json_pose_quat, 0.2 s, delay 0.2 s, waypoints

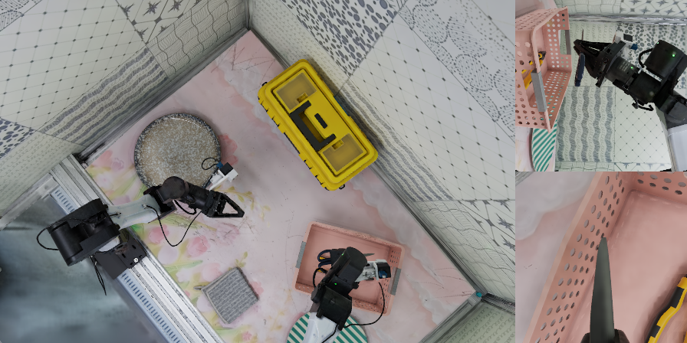R 504 -177 132, 53 -11 -84, -52 -83 -22, 13. L 340 120 181, 47 -88 -1, 2 0 100, 88. Camera 402 111 1210, 5 6 -100, 76 -65 0
{"right": {"position": [0.504, -0.177, 0.132], "rotation": [0.030, -0.913, 0.293, -0.282], "gripper": 0.013}, "left": {"position": [0.340, 0.120, 0.181], "rotation": [0.683, 0.688, 0.178, 0.167], "gripper": 0.088}}

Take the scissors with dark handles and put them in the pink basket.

{"right": {"position": [0.505, -0.177, 0.107], "rotation": [0.033, -0.913, 0.293, -0.283], "gripper": 0.000}, "left": {"position": [0.341, 0.120, 0.181], "rotation": [0.683, 0.688, 0.180, 0.166], "gripper": 0.089}}
